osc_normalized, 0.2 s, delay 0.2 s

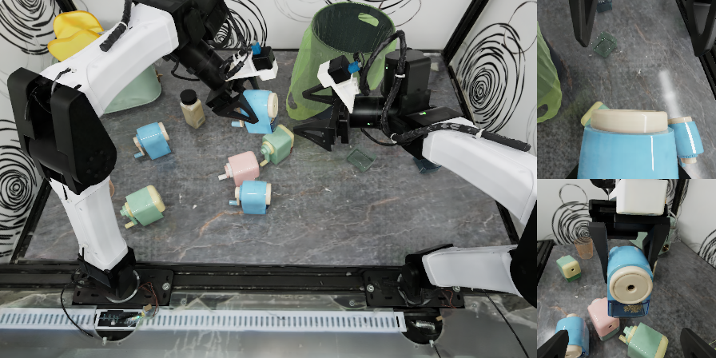R 286 -70 232, 23 94 -26, 97 -24 -1, 92. L 316 30 210, -16 -67 -72, -98 18 5, 57. Camera -129 -1 703, 49 0 -87, 1 -100 0

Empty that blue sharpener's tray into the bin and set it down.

[0.005, -0.002, 0.001, -0.002, 0.000, -0.007, -0.99, 0.005, -0.006, 0.001, -0.005, -0.004, -0.003, 0.13]
